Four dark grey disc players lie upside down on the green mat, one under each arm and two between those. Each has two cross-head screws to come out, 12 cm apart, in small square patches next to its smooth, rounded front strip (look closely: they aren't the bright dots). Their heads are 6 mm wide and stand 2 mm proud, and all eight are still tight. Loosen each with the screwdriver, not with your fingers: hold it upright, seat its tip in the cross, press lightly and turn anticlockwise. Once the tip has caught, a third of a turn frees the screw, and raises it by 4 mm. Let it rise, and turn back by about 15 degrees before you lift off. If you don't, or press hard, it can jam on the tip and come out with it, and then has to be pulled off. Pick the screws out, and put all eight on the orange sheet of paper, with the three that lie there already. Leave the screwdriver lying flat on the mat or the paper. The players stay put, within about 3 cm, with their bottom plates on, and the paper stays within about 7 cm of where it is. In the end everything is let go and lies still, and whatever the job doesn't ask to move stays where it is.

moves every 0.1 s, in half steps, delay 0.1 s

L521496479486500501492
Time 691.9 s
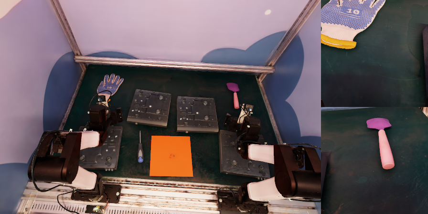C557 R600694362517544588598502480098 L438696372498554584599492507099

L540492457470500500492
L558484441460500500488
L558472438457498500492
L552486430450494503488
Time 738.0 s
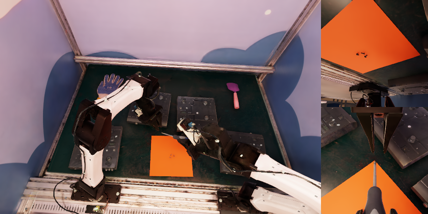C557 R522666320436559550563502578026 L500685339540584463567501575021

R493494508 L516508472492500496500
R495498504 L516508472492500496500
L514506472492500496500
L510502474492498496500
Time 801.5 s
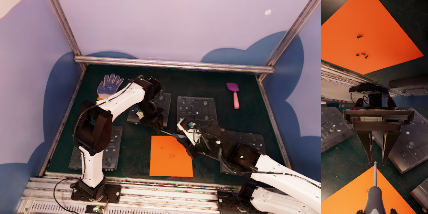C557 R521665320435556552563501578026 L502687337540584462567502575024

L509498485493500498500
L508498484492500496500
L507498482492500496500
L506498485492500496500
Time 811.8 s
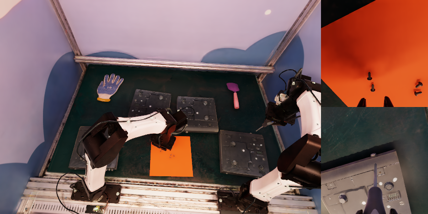C557 R620671340502599512590503457026 L505704324495600496590503456019

R486510463481500505490 L460430513506478498500
R487508470485500504490 L437442523506478498500
R490506477490500503490 L424450529506478498500
R493504485492500503490 L420460524504482499500
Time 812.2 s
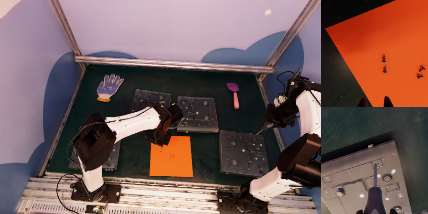C557 R619672337501600505590501456026 L497697327496600496594502466019

R495504491 L417464521504486502500
R498504494 L417468521506488501500
R499504498 L419468522506490501500
L415466525507490500500
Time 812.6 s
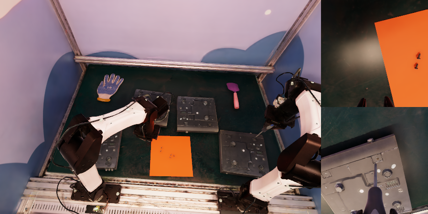C557 R618672335501600503590501456026 L484694331496600495597503475019

L415466525506490501500
L417468521506492501500
L416468522506492501500
L415468520506492501500
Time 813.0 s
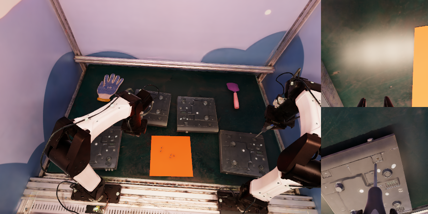C557 R618672335500600503590501456026 L472691335497600495599502483019

L417470521506492501500
L416470519504494502500
L416470519504494502500
L421470518504494502500
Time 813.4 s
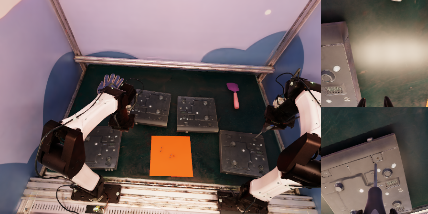C557 R618672335500600503590501456026 L458689339498600494600502491019

L420464521507494502500
L421460525508494501500
L426458529511494501500
L447462523510498503500
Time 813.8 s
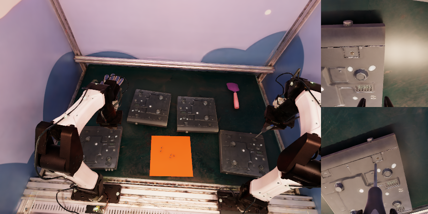C557 R618672335500600503590501456026 L447688342498600493600501498019

L458468517507500502500
L462472516507500502500
L462474516507498502500
L464478515504498502500
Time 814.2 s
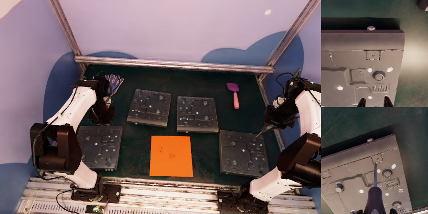C557 R618672335500600503590501456026 L439685344499600495600501501019

L471480515504498502500
L475482514
L477484513
L477482513504498502500
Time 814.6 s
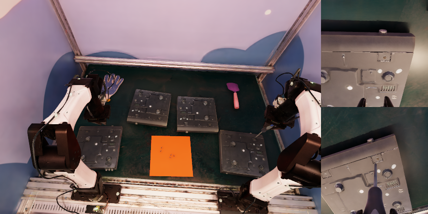C557 R618672335500600503590501456026 L436684345499600495600501502019

L477482513
L480484513
L486486511
L490486510
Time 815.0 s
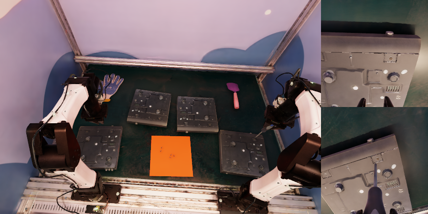C557 R618672335500600503590501456026 L433683346499600495600501503019

L492486509
L492486509
L492486509
L492486509
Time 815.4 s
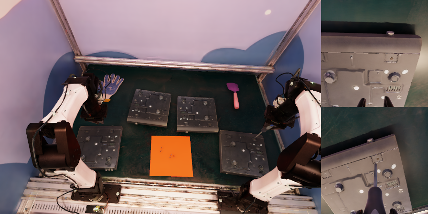C557 R618672335500600503590501456026 L433683346499600495600501503019

L493488508
L496494505
hold
hold
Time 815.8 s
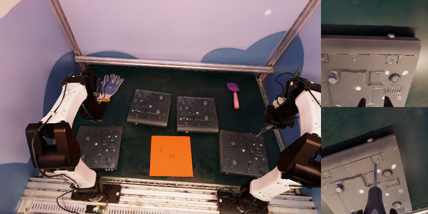C557 R618672335500600503590501456026 L432682347499600497600501503019

hold
R502506499
R504510499
R506514498
R506512501
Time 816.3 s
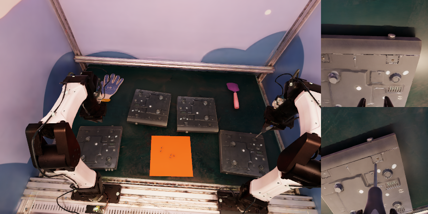C557 R618674335500600502590501456026 L432682347498600497600502503019

R507506502
R507500502
R505498504
R504498502
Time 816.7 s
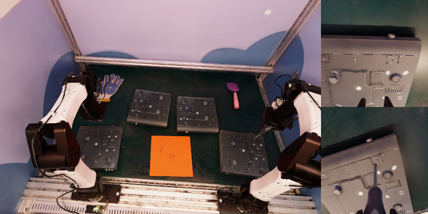C557 R619675335500600502590501456026 L432682347498600497600502503019

R504498502
R503498500
hold
hold
hold
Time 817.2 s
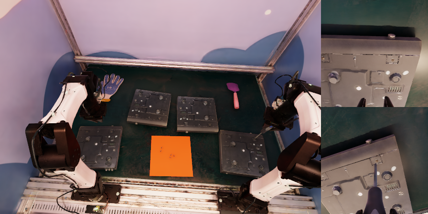C557 R619675335500600503590501456026 L432682347498600497600502503019

R503502500
R504506499498500501490
R504510499
R503514500494500502490
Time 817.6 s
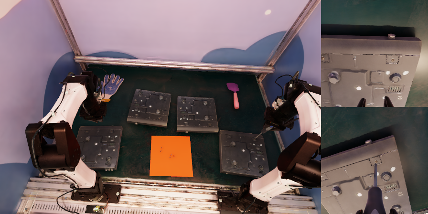C557 R620675335500600503590501456026 L432682347498600497600502503019

R500516500494498502490
R500518500492498503490
R497514500494500502490
R497514500494500502490
